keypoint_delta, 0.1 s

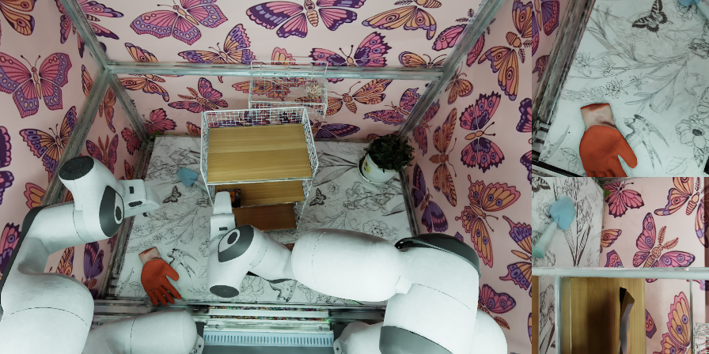R -111 841 364, -8 39 92, -4 -92 38, 3. L -386 815 319, 0 100 0, 95 0 31, 78. Camera 1133, 1 87 49, 100 -1 0

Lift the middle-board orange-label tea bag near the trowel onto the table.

R498500501499496501500504498 L500500500
